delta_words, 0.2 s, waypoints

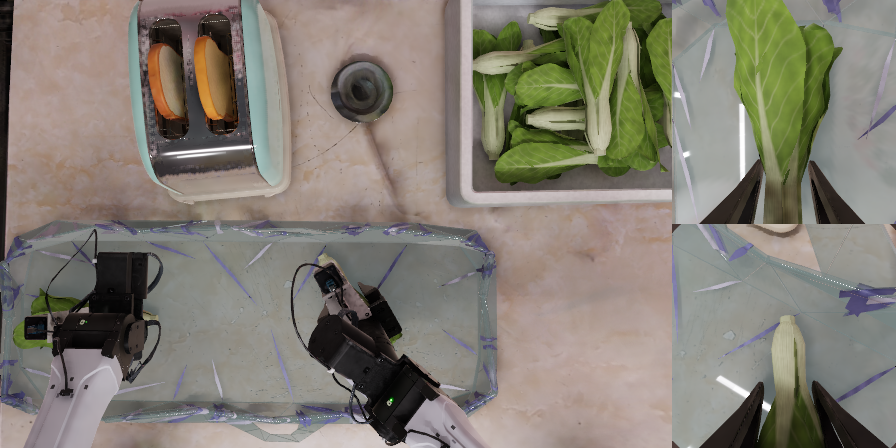R -12 936 -74, -26 84 48, 87 -1 49, 51. L -359 936 -104, -41 91 -1, -1 1 100, 49. Camera 953, -3 100 4, 100 3 0

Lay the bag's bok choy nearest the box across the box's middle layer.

R right 4 down 11 near 1 tipnear 1 ccw 1 tipright 1 close 10 L left 5 down 7 near 1 tipaway 0 close 9
